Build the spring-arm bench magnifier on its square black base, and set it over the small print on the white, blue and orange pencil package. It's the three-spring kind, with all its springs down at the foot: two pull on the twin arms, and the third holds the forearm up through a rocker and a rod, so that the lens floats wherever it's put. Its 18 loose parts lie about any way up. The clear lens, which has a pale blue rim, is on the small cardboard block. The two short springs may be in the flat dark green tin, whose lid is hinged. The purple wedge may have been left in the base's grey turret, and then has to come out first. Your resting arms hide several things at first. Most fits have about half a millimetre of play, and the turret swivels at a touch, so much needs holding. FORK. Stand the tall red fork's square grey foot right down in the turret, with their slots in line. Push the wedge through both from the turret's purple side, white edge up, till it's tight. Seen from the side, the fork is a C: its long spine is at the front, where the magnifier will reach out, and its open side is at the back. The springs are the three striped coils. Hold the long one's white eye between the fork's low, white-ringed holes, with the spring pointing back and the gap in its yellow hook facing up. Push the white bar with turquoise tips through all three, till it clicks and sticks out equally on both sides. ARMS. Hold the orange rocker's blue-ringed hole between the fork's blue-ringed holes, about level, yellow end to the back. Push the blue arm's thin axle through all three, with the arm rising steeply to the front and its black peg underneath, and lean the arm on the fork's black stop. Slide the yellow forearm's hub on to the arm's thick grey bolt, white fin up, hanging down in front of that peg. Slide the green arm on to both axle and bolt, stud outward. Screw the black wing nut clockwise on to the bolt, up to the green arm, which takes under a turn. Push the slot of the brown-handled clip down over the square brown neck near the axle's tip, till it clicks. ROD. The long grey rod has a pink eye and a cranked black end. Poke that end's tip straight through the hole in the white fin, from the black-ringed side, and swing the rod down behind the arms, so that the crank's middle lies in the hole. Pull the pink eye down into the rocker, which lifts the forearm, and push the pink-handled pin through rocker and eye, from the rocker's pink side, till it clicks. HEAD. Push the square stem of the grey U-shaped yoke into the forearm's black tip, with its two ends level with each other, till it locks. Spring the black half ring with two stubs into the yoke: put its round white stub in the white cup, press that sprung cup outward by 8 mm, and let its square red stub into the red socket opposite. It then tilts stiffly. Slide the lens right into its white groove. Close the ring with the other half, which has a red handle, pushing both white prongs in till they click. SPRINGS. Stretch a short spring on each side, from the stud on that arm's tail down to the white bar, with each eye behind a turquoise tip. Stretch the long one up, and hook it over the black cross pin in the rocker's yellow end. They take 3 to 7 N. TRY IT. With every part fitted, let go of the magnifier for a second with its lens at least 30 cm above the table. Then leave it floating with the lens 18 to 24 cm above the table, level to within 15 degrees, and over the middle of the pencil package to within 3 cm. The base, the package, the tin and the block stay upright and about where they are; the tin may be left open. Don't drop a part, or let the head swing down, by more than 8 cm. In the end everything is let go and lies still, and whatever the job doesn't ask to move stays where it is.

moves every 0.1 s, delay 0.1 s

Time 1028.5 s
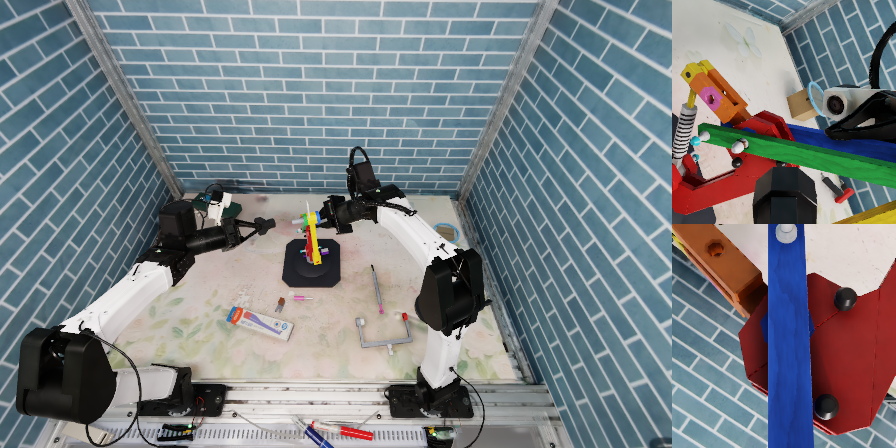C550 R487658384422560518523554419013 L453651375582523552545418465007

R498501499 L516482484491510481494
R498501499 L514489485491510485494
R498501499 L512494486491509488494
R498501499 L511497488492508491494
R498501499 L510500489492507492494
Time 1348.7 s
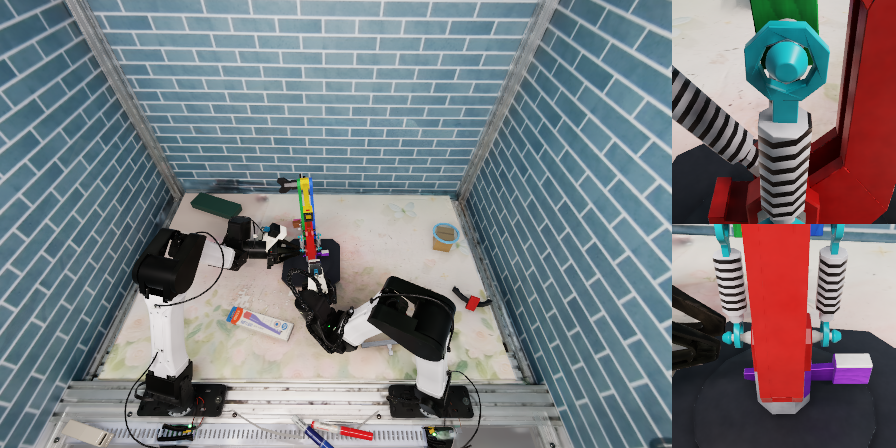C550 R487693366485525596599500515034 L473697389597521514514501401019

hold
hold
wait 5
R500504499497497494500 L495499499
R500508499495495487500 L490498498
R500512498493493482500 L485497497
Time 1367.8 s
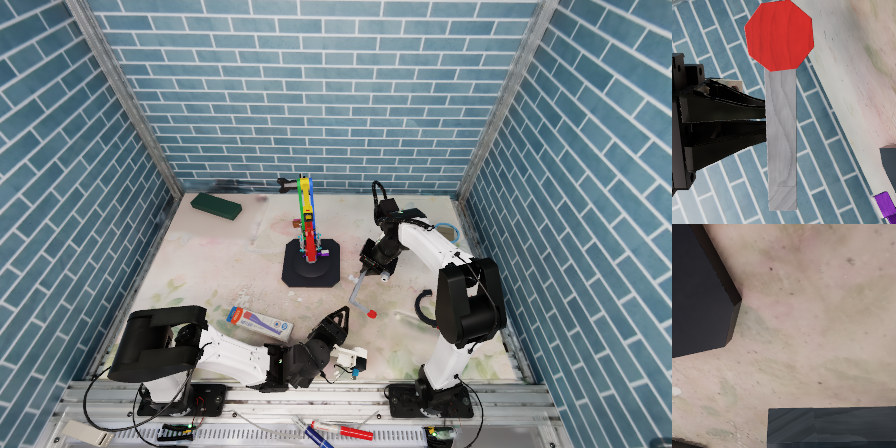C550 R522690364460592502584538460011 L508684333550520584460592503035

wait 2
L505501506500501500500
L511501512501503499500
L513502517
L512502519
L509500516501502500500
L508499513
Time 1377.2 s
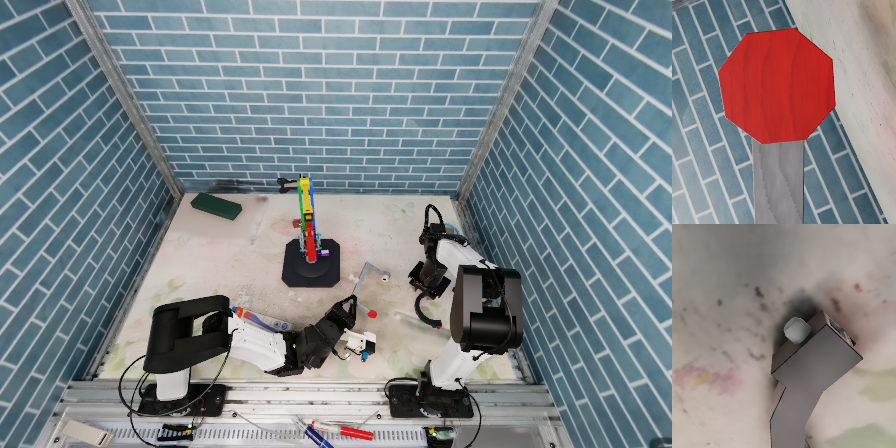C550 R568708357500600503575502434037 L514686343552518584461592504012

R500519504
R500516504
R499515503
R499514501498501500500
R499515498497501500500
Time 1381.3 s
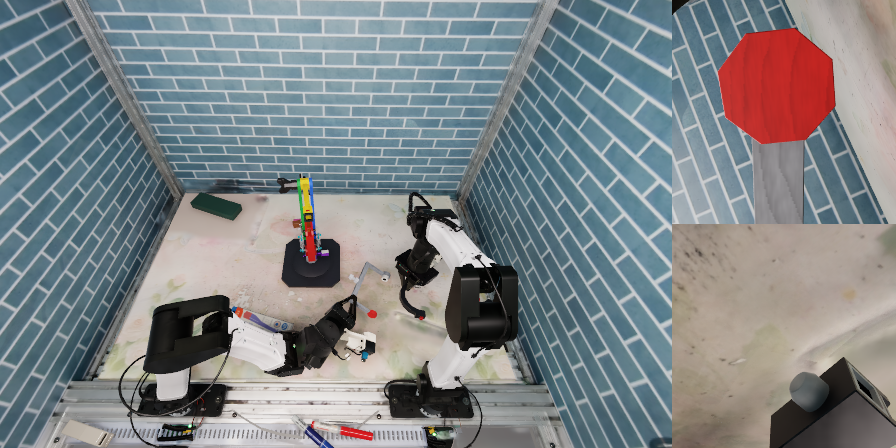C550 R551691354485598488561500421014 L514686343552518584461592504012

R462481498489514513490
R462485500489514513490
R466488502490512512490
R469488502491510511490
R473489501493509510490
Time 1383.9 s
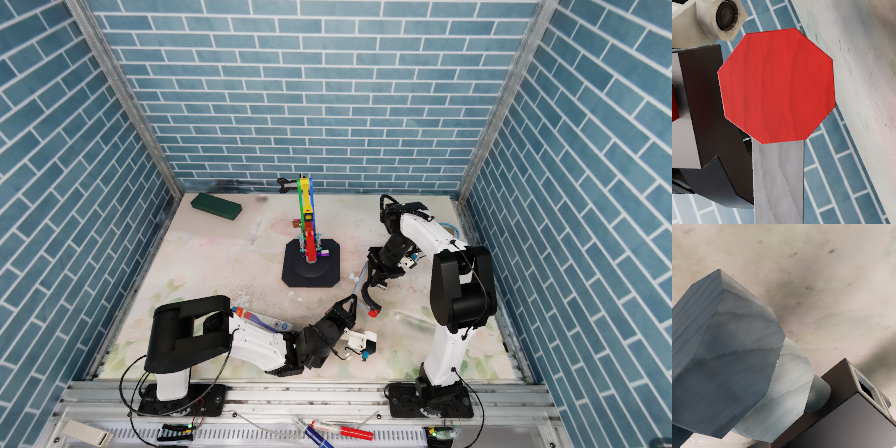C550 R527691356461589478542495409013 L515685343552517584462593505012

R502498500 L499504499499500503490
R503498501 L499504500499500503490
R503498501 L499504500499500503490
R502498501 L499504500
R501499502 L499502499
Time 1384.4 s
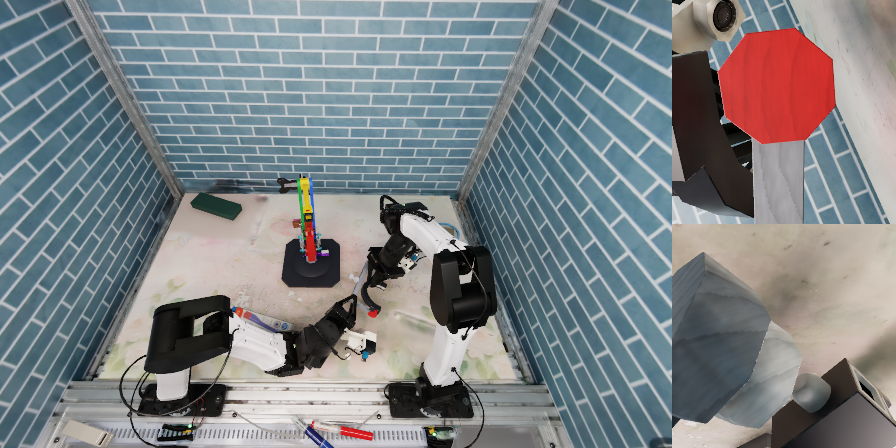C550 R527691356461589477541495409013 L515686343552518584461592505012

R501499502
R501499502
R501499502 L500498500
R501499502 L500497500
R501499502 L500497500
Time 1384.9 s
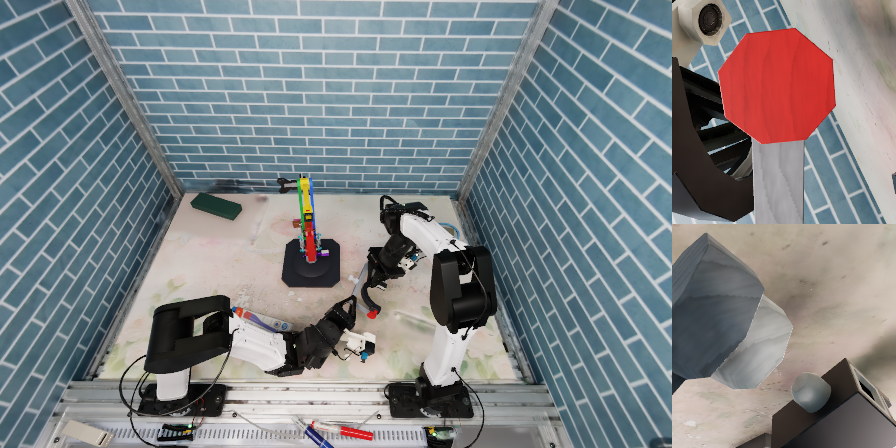C550 R527691355461589477541494409013 L514687343551519584459591504012

R501499502 L500497500
R501499502
R501499502
R501499502
hold
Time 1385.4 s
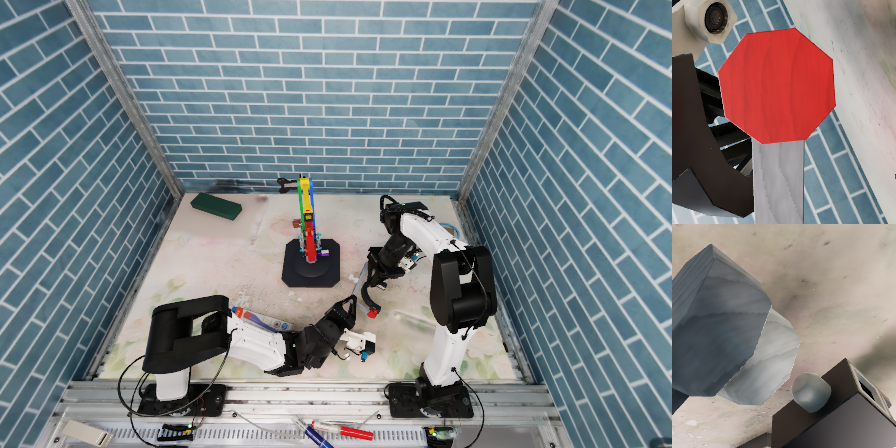C550 R527691356461589477541495409013 L514686343552519584460592504012

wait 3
R500499501501500500490
R501499502502500500490
R501499503503500500490
R502499503504500500490
R501499503504500500490
R501498502504500501490
R500498501503500501490
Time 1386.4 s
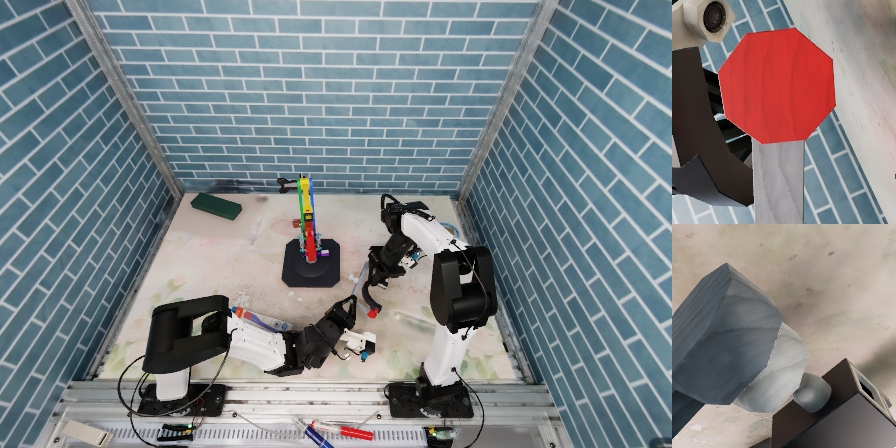C550 R528691357462590478541496409013 L514686343552519584460592504012

hold
hold
hold
hold
hold
R500502498
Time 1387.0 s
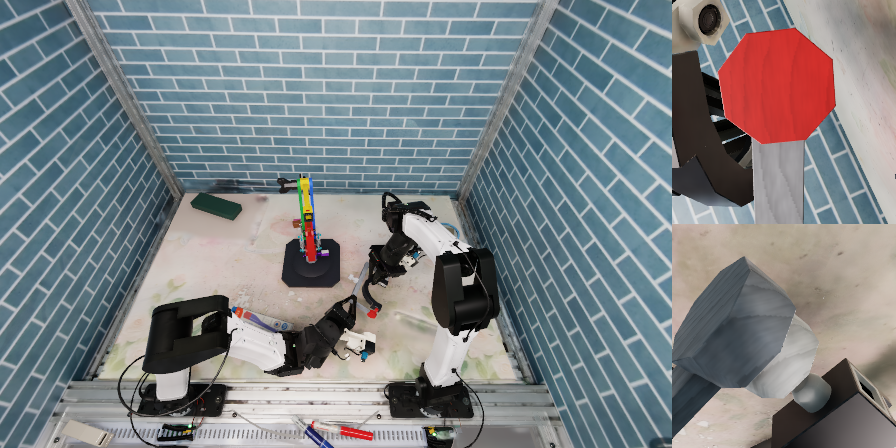C550 R528690357461590481541498409013 L514686343552519584460592504012

R500502499
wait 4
R499501501
hold
R499502501
R499502502500499500490
R499502502
R499502501
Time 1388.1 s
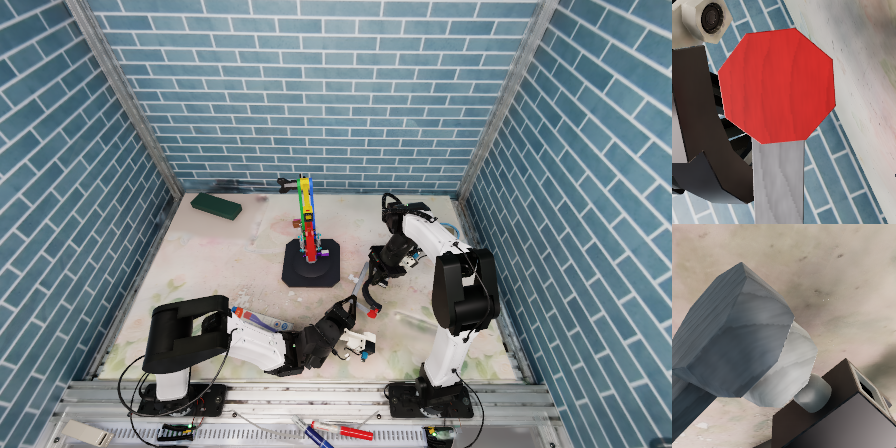C550 R528691357461590481541499409013 L514686343552519584460592504012

R499502502
R499502501
R499502502
R499502502
R500502502
R500501502
hold
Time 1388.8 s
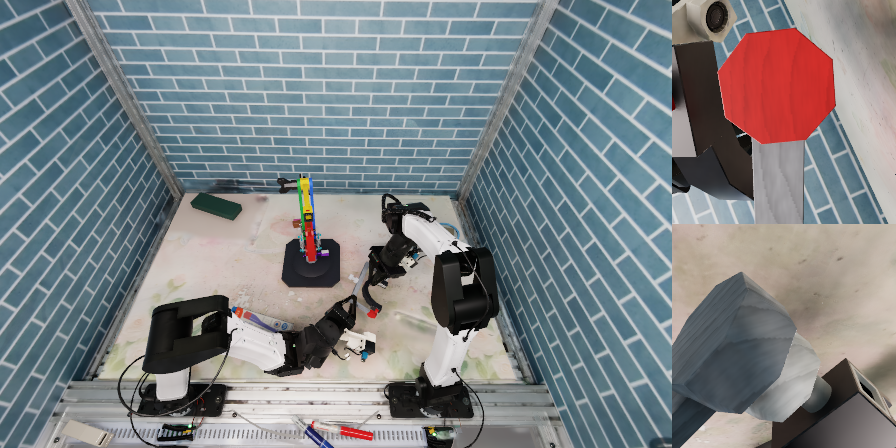C550 R528691357461590480541498409013 L514686343552519584460592504012

hold
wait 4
R500501501
R501501501501500500490
R501501502
R501501502
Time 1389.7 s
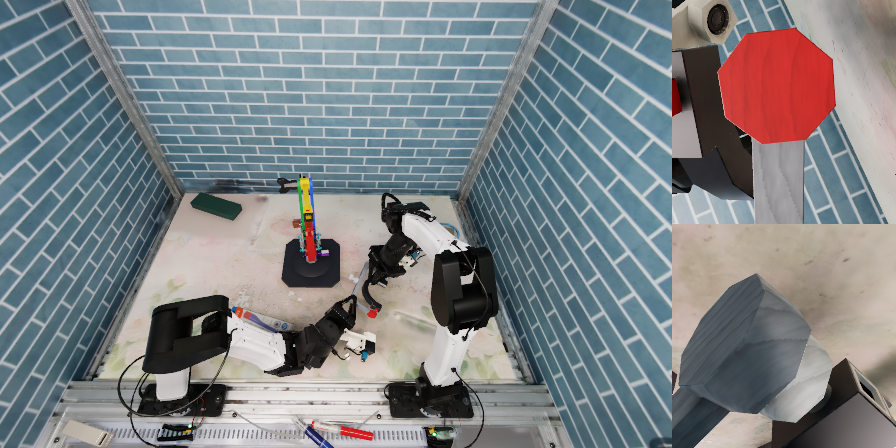C550 R528691358461590481542499409013 L514686343552519584460592504012

R501501502501501499490
R502501502
R502501503
R502502503501501499490
R502502503
R502501503
R502501503
R502501503
R502501502
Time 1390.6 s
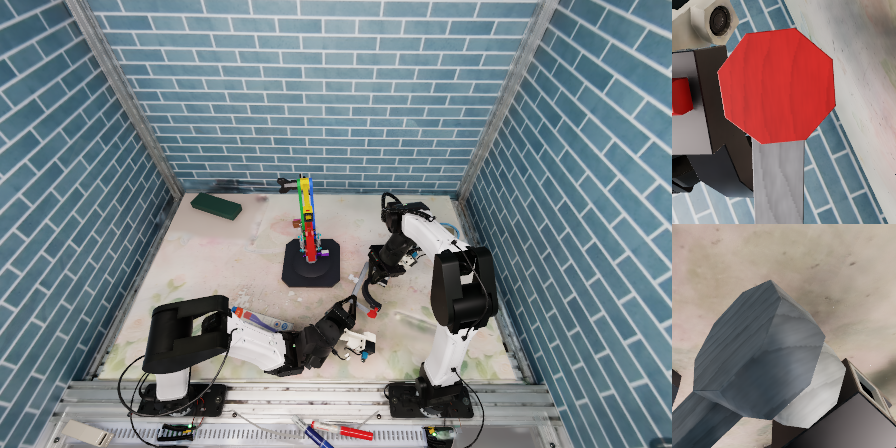C550 R528692358461590482542499409013 L514686343552519584460592504012

R501501502
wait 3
R501501501
R501501502502501500490
R502501503
R502501504
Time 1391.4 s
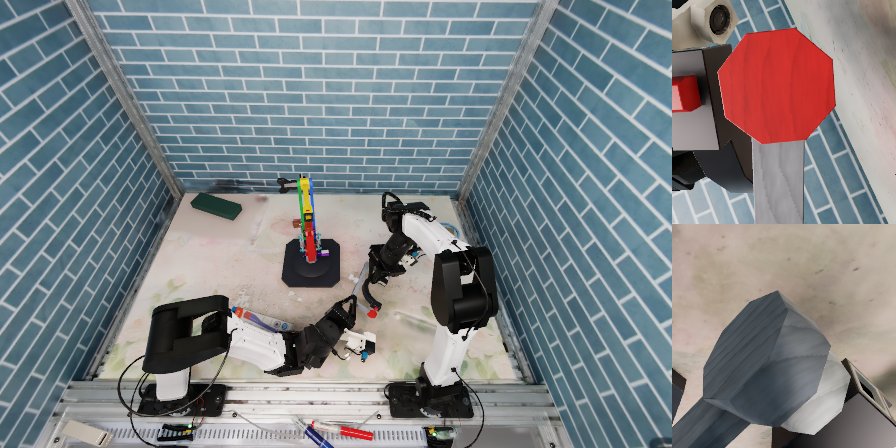C550 R528692359461591483541500409013 L514686343552519584460592504012

R503501504502501499490
R503501505
R503501505503501499490
R504502506504501498490
R504502507504501498490
R504502507504501498490
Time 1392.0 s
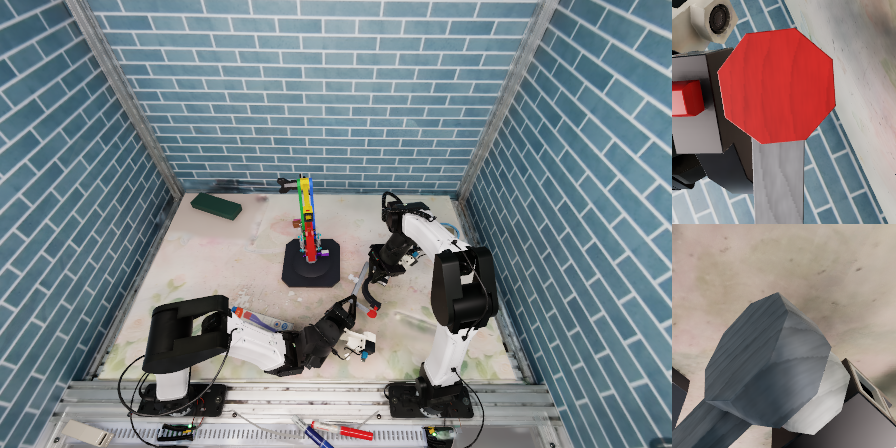C550 R528692360461591483540500408013 L514686343552519584460592504012

R504502506503500499490
R504501505503500499490
R504502505503500499490
R504501505503500499490
R504501505503500499490
R504501503
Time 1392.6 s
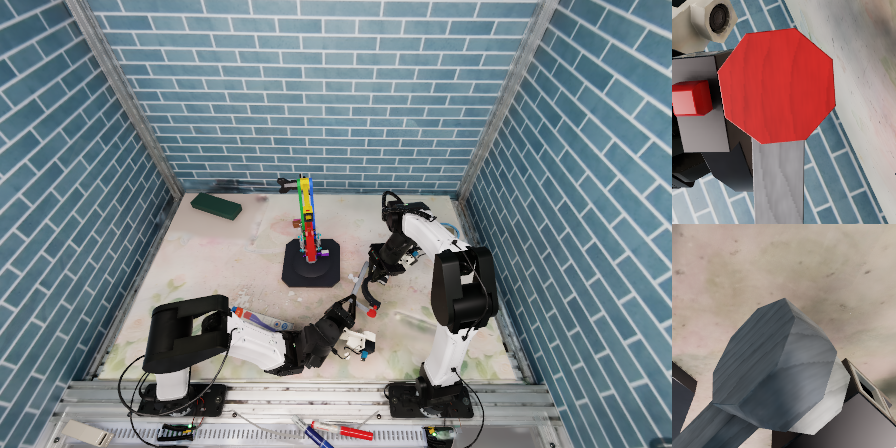C550 R528692360461591485539501408013 L514686344551519584460592504012

R504501502
R503501501
R503501501
R502501500
hold
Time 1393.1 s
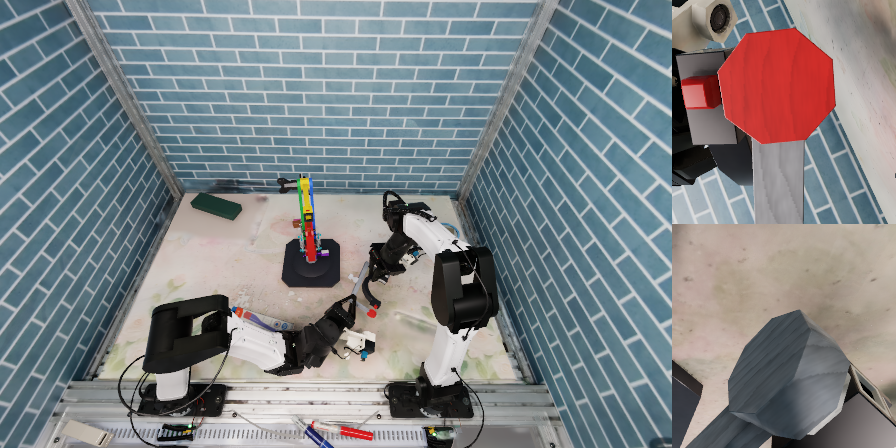C550 R529692361461591486539502408013 L514686344552519584460592504012

hold
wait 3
R500499500501500499490
R499499501502500499490
R499500501503500499490
R498500502504500498490
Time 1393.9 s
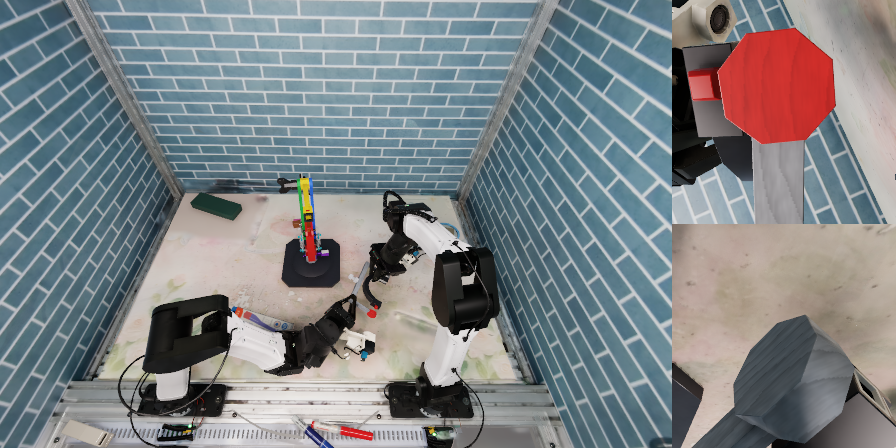C550 R529692361462592487540504408013 L514686344552519583460592504012

R498501502504500498490
R498501502504501498490
R498501502504502498490
R498502502503502498490
R498502503503502498490
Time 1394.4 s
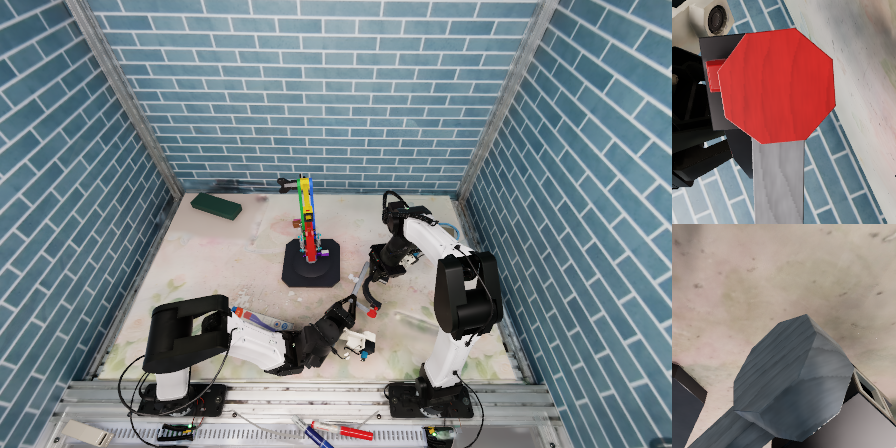C550 R529693361463593491540507409013 L514686344552519583460592504012

R498502503503502498490
R498502502503502498490
R497502502504502498490
R498502502504502498490
R498502502504502498490
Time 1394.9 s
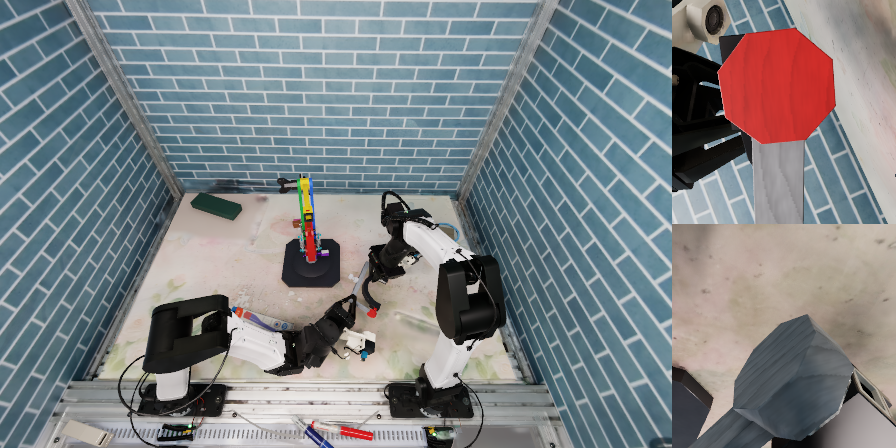C550 R529693361465594496539510408013 L514686344552519583460592504012

R498502503503502498490
R498502503503502498490
R498502503502502499490
R499502502
R499502501
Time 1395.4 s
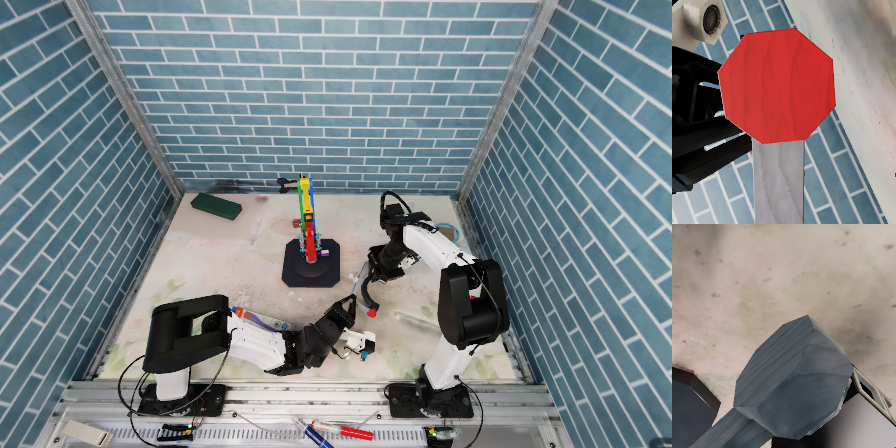C550 R528693361466594500538513408013 L514686344551519584460592504012

R499502501
hold
hold
hold
hold
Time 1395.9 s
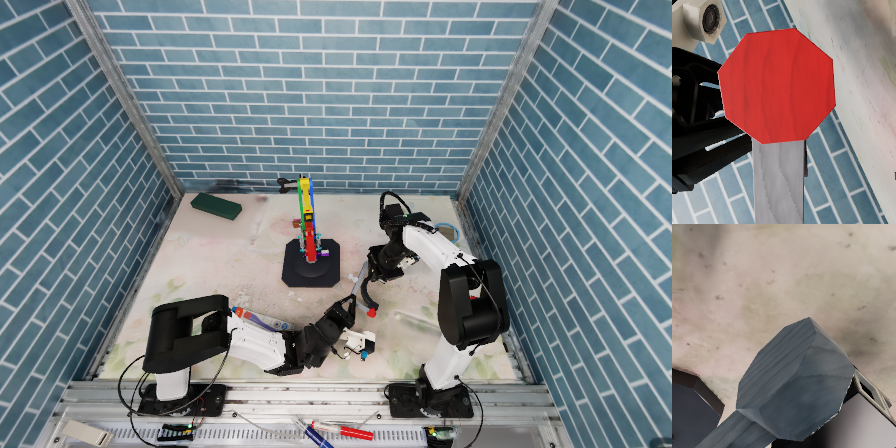C550 R528693362467594500537513408013 L514686344551519584460592504012

hold
R501500499
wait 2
R500500498
R500500497
R500500496
R500499496
R500499496
R499499496
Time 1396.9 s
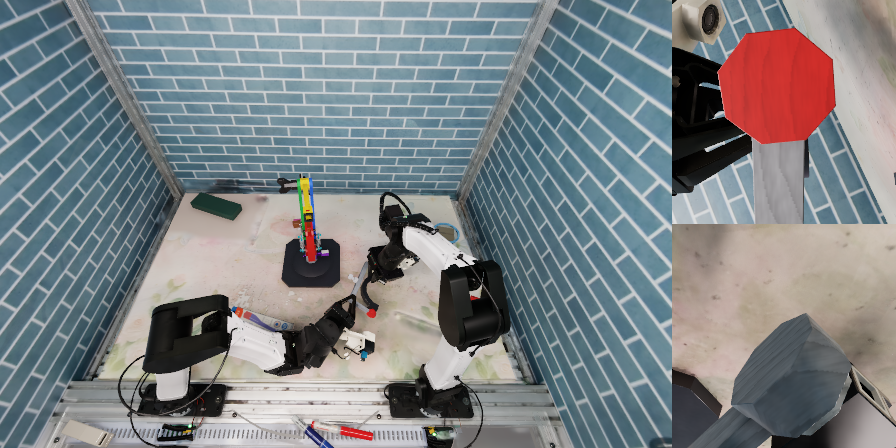C550 R528694361467594501537514408013 L514686344551519584460591504012

R499499496
R499499496
R499499496
R499498496
R499498495
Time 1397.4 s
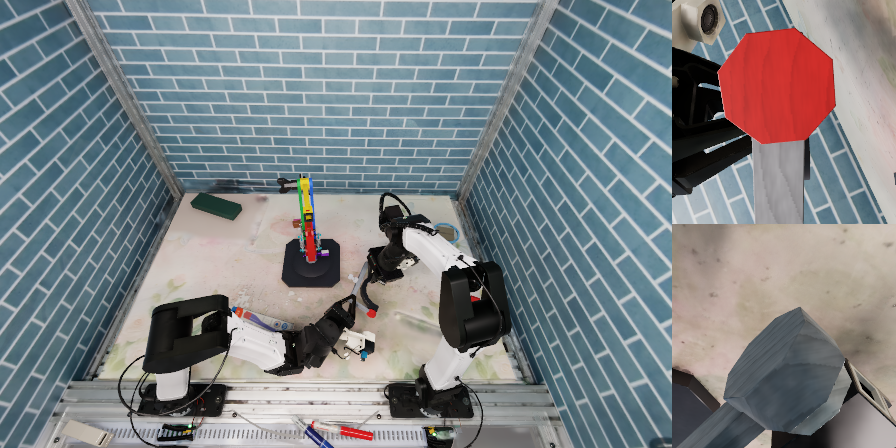C550 R528694361467594501537514408013 L514686344551519584460591504012

R499498496
R499498496
R499499496
R499499496
R499499496
R499499496
R499499496
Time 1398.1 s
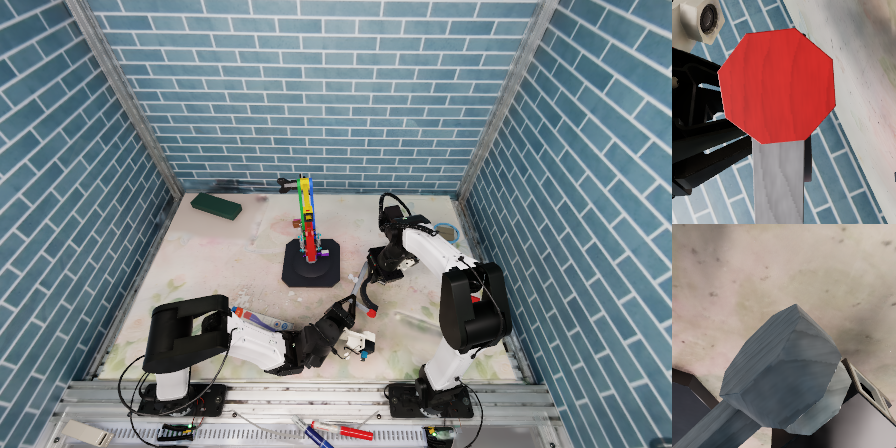C550 R528693361467594501536514408013 L514686344551519584460592504012

R499499496
R500500497
R500500497
R499500497
R499500498
hold
R499500498
R498500497
R498500497
R499500497
R499499497
R498499497
R498499497
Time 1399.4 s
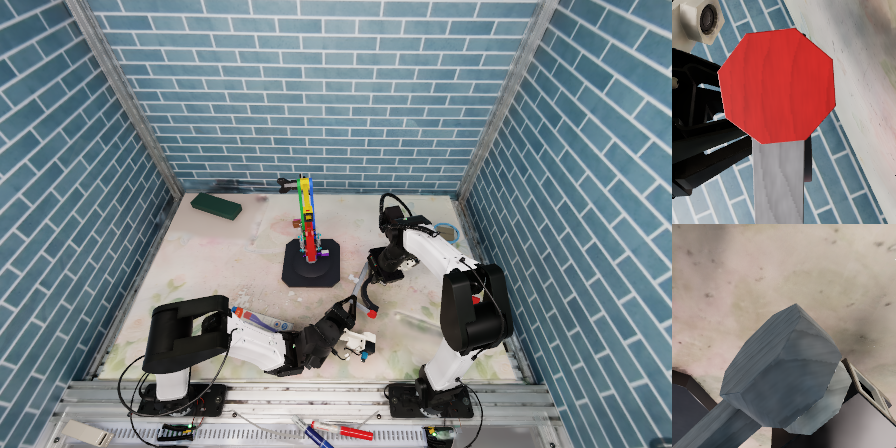C550 R528693360468595502536514408013 L514686343552519583460592504012

R497499497
R497499497
R497499497
R497499498
R497499498
R497499498
R497499498
R497500498
R498500498
R498500498
R498500498
R498500498
R498500498
R498500498
R498500498
R498500498
R499500498
R499500498
R499500499
R500500499
hold
R500499500
R500499500498500500490
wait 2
R500499501498501501490
hold
R501500503
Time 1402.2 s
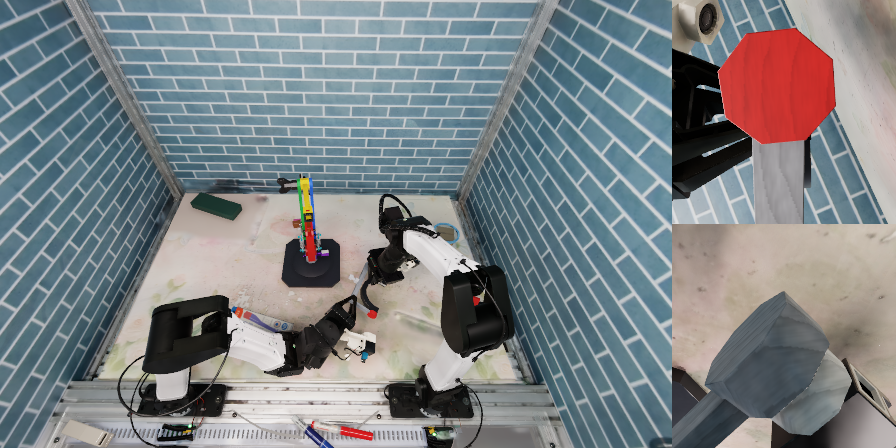C550 R528693359467594501536514408013 L514686343552519583461592504012

R501501503
R502501503
R502501503
R501501502
hold
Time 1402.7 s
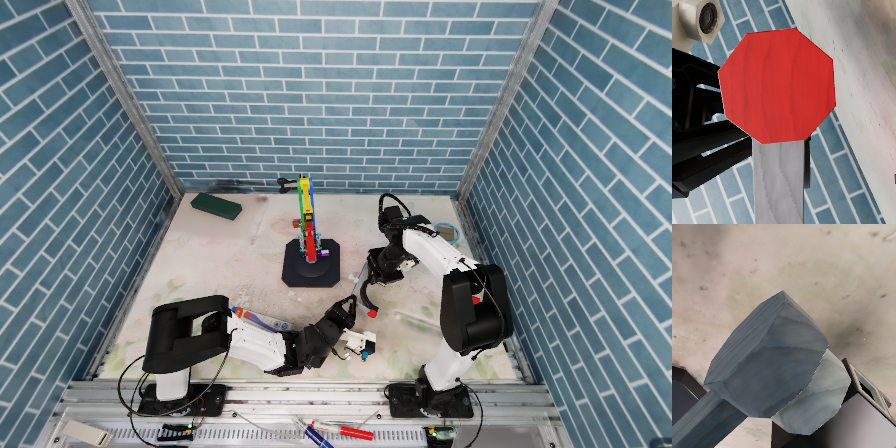C550 R528693359467594501536513408013 L514686343552519584461592503012

hold
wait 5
R501500501500500500514
R501500501500500500508
R501500501500500499506
R501499504
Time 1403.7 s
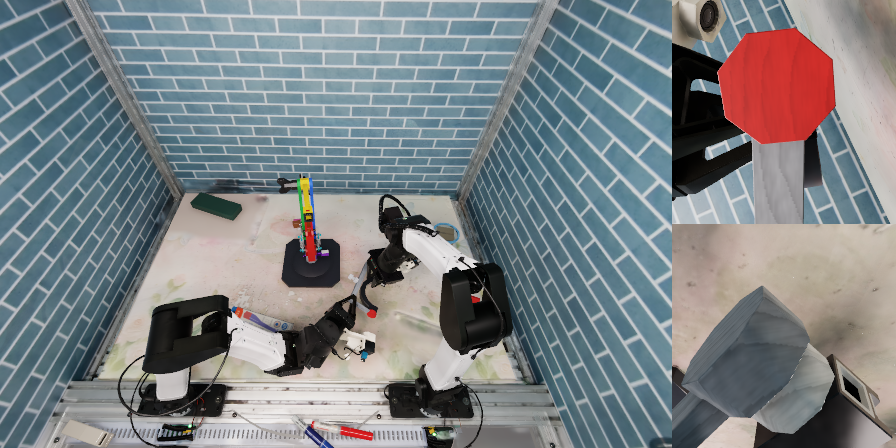C550 R528693358466594498536511407022 L514686343552519584460591504012

R501499505503500498500
R501499505503500498500
R502499505503500499500
R505490505503500499500
R508480504
R510472503
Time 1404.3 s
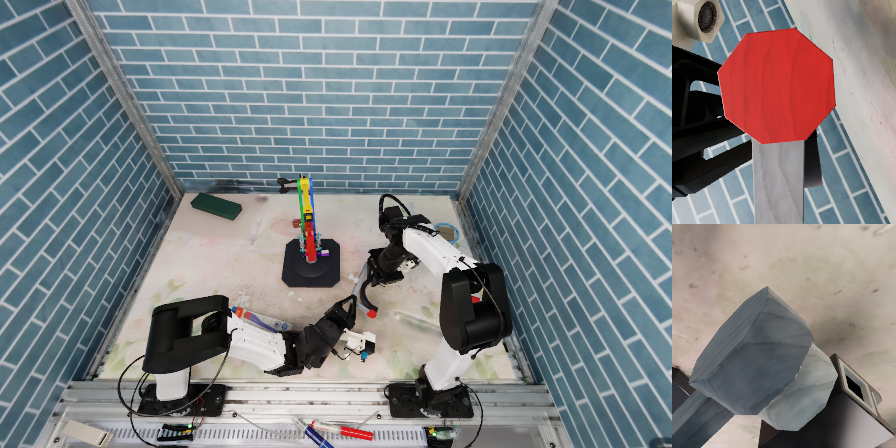C550 R528692359466594499535512407022 L514686343552519584460591505012

R513469499
R515478504505500498512
R517485510509501498512
R518491517513503497507
R518492523516503497500
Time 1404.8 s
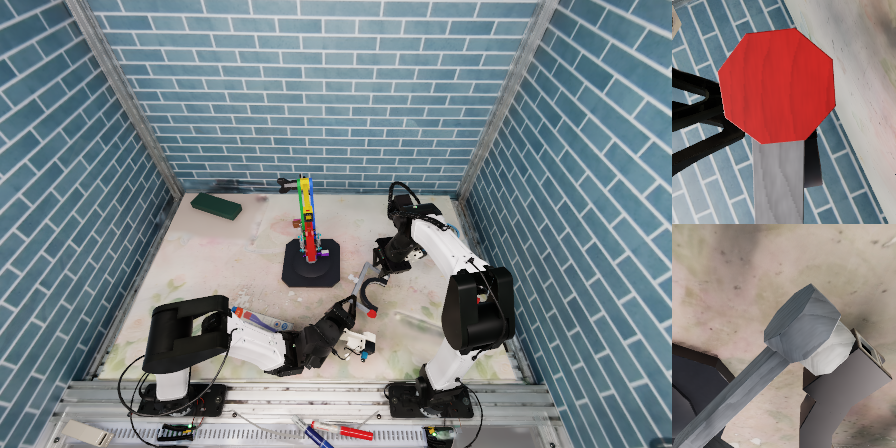C550 R533685363467594504533516407033 L514686343552519584460592504012

R524492528519505497500
R530492530521507496500
R527494525518506497500
R524492522517505496500 L500499502498498495490
R521491520516504497500 L500499505496496491490
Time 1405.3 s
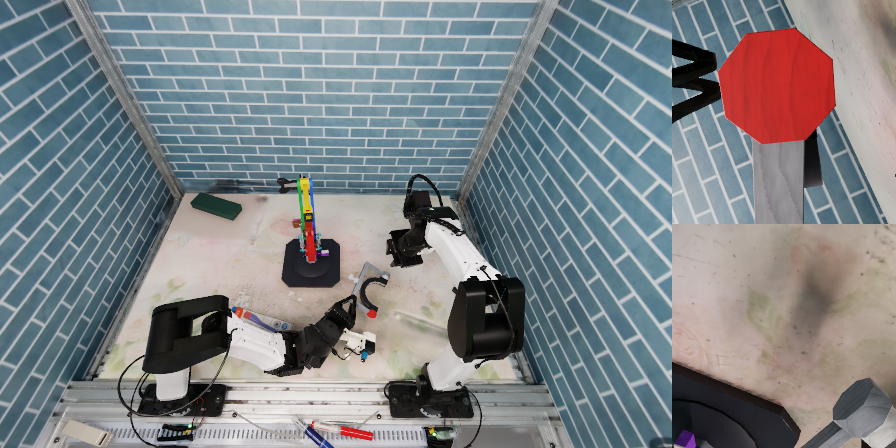C550 R542683372472593524524531408033 L514686343552519584461592504012

R522490520516505496500 L499498507494495487490
R524489520516506496500 L499497508493493485490
R524489520516506496500 L499497510494493486490
R524489520517506496500 L498498511494493487490
R524489520517507496500 L498500511495494489490
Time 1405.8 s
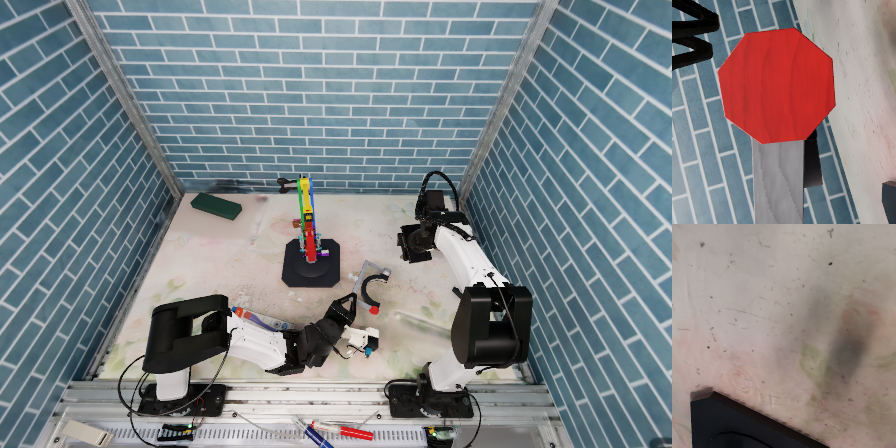C550 R551681378477589539517543411033 L514685344550517585474597496012

R524488521518507496500 L497502511495494490490
R531488525521510496500 L497502512494493487490
R538490527523514496500 L497501513493492485490
R530490523520512497500 L498501512495493488490
R532489522521512496500 L498501513495492486490
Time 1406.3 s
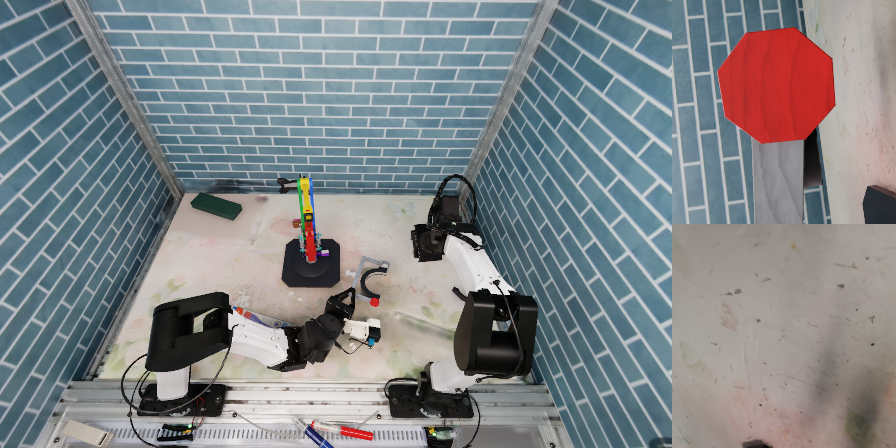C550 R562681383486583554508555417033 L514684347547516587490599487012

R535488522524514496500 L497501513494492484490
R542488518526516496500 L496500515493491481490
R547486516527518495500 L496498516493490479490
R545480514528518494500 L497497516495491482490
R541476513528516494500 L498498514496493486490
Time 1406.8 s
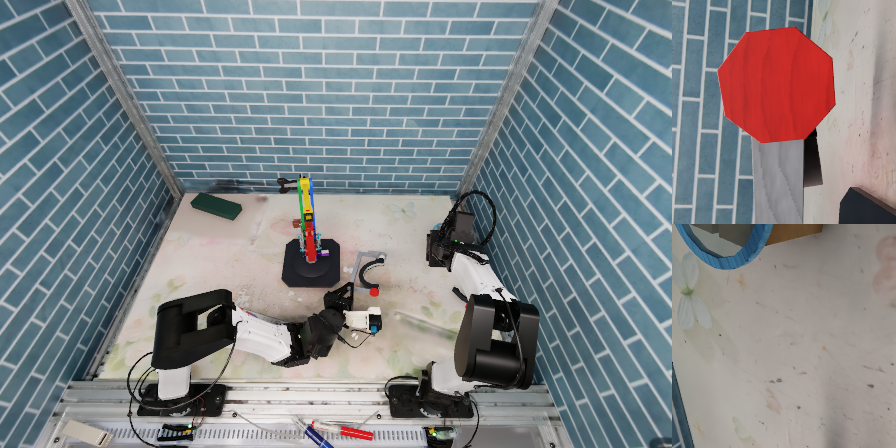C550 R575685386501573569495568427033 L513683352543515589510597479012

R533474511525513494500 L498499512498494490490
R526477507521510495500 L498500509499496493490
R519481504517508495500 L499501506500497496490
R516485500513506496500 L499501505500498497490
R514487499511505496500 L499501504500498498490
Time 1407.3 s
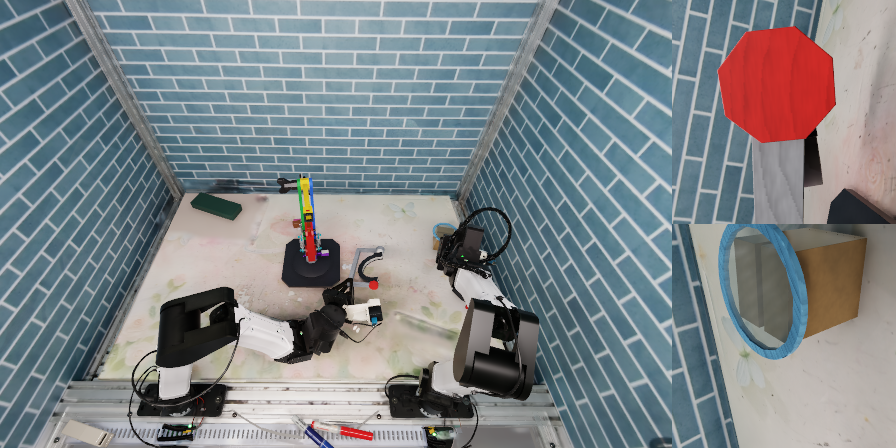C550 R585685386513561578488579440033 L513683354540514591520595477012

R512487499510504496500 L499501504
R510488498509504496500 L500500504
R510488498509504497500 L500499503
R511488498509504497500 L500498501
R510488499508504496500
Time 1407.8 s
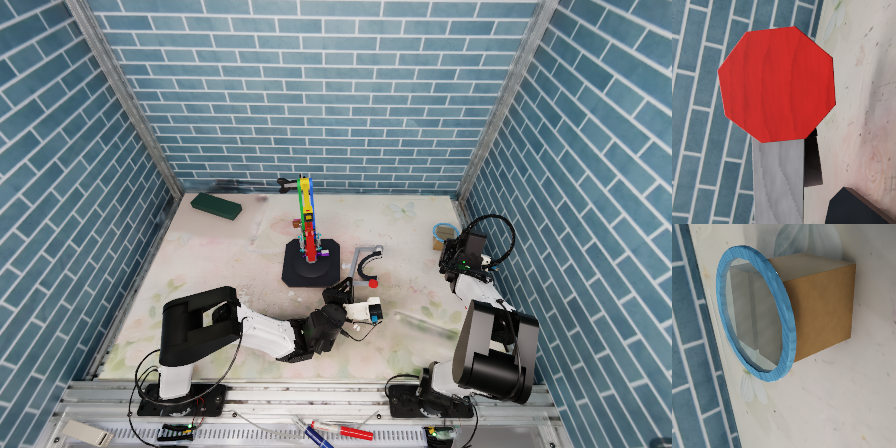C550 R588687384517560579485580442033 L513683355539514591521595477012

R507487501508502496500
R504486502508502496500
R504486502508501496500
R504486502508501496500
R504486502507501497500
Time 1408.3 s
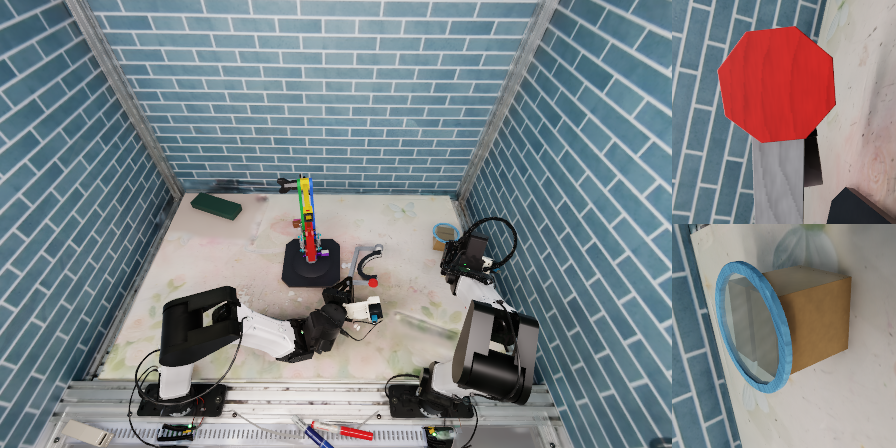C550 R589687383518559579485581443033 L512683355538513591522595477012

R504486503507501497500
R503489503505501497500
R502495502503500498500
hold
hold
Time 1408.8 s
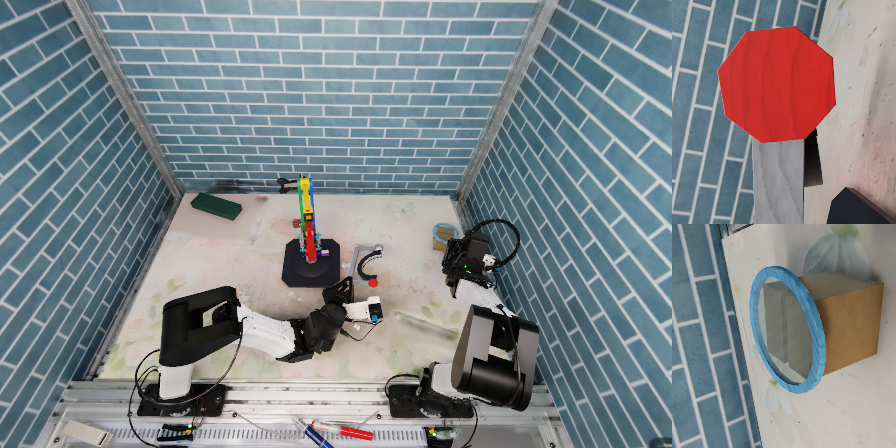C550 R591683384521553582486585449033 L512683355538513591522595477012

hold
hold
hold
hold
hold
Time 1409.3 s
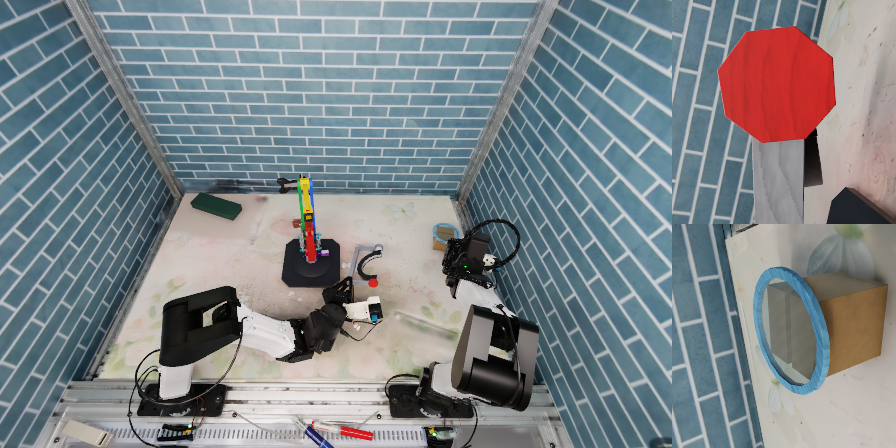C550 R591683384521553582487585449033 L512683355538513591522595477012

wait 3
R500497507505500499500
R501493515511499498500
R502489522516498496500
R502487527519498495500
R500493525519498496500
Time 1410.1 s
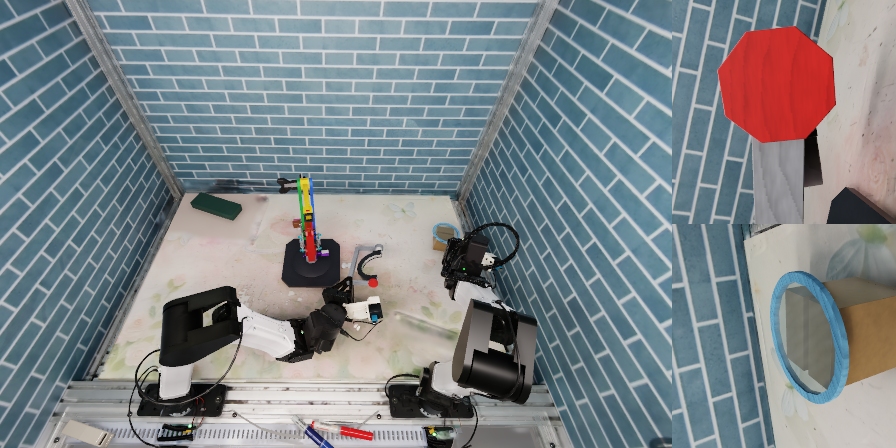C550 R592683387522546586489589455033 L512683355538513591522595477012

R498500523518497496500
R497505517516498497500
R496505515514497498500
R497499513514498498500
R499497512514498498500
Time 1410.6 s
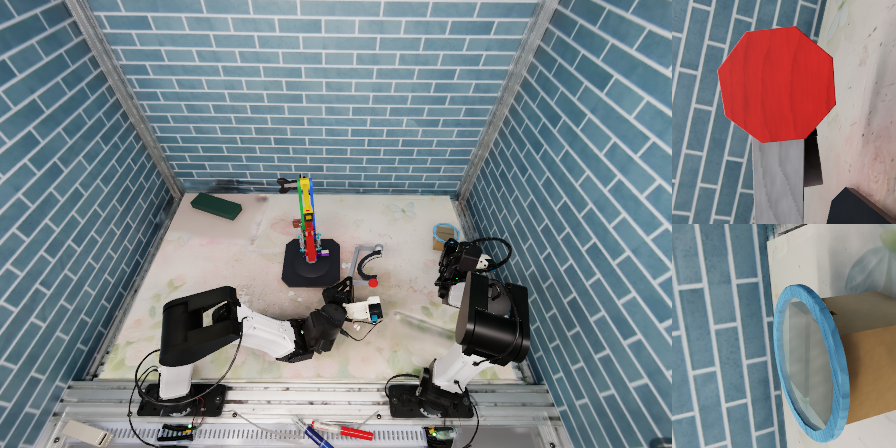C550 R593690392523534591493594466033 L512683355538513591522595477012

R500498510513499499500
R501500508511499499500
R501501507510500500500
R500502506508500500500
R500502505507500500500
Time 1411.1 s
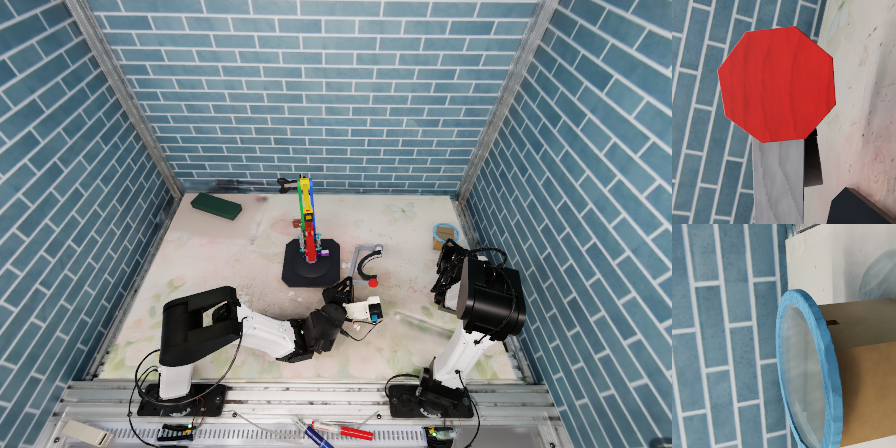C550 R593694394523525594496597475033 L512683355538513591522595477012

R500501504506500501500
R500499504506500501500
R501498505506500501500
R501499506506500500500
R501500507506500500500
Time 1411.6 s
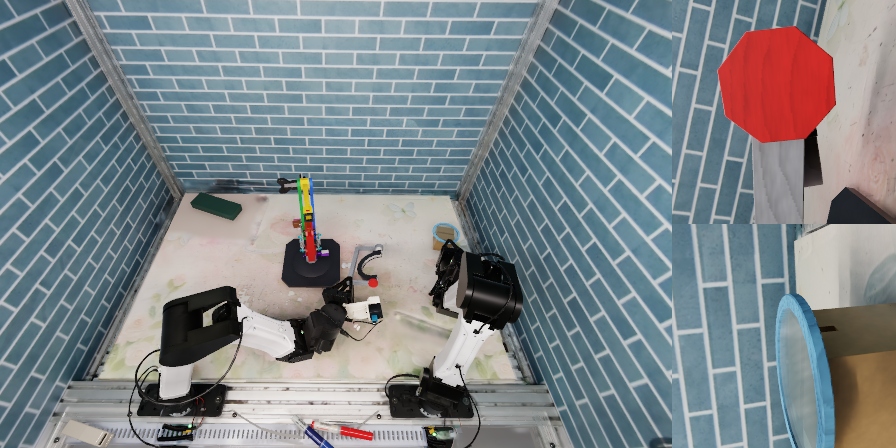C550 R593695395523521595496598480033 L512683355538513591522595477012

R501499508506500500500
R501497509506500500500
R502494511507499500500
R502493513508499500500
R502493516508499500500
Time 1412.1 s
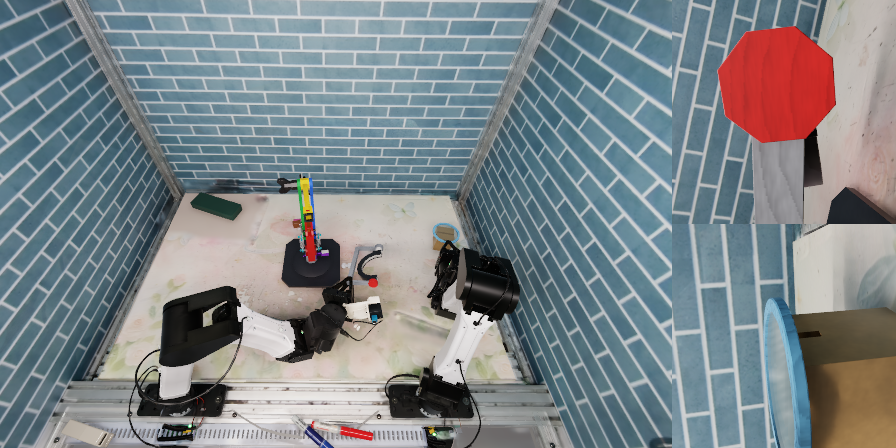C550 R594698396523519595497598482033 L512683355538513591522595477012

R502493517509499500500
R501492514507499500500
R501494513506499500500
R500495512506499501500
R500497514505499501500
